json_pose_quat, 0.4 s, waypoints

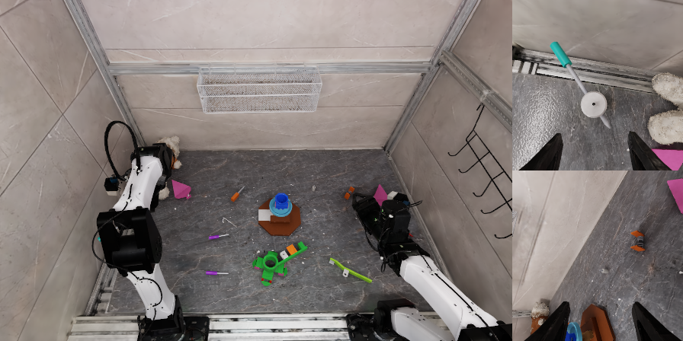R 336 -283 176, 90 6 -42, -33 -52 -79, 61. L 333 445 186, -8 60 -79, 99 16 2, 62. Camera -122 67 897, 64 -1 -77, -1 -100 0
{"right": {"position": [0.336, -0.283, 0.176], "rotation": [0.283, -0.743, 0.398, -0.457], "gripper": 0.061}, "left": {"position": [0.333, 0.445, 0.186], "rotation": [0.237, -0.611, -0.724, -0.216], "gripper": 0.062}}

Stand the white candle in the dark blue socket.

{"left": {"position": [0.328, 0.461, 0.165], "rotation": [0.277, -0.593, -0.723, -0.220], "gripper": 0.063}}
